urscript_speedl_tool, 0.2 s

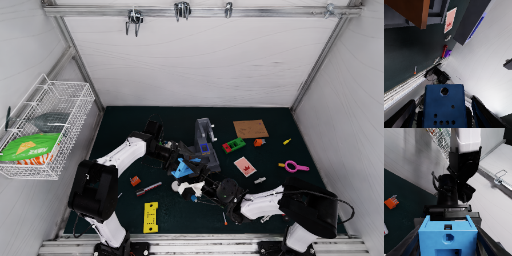R -30 661 351, -83 -13 55, 42 -78 46, 66. L -9 704 407, 91 40 -13, 42 -79 44, 80. Camera 877, 1 77 64, 100 -1 0

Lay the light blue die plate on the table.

speedl(in_tool([0.002, -0.003, -0.003, 0.03, 0.00, 0.01]), a=5) # right
rq_move(113) # right
speedl(in_tool([-0.001, -0.006, 0.016, 0.00, 0.00, 0.00]), a=5) # left
rq_move(38) # left
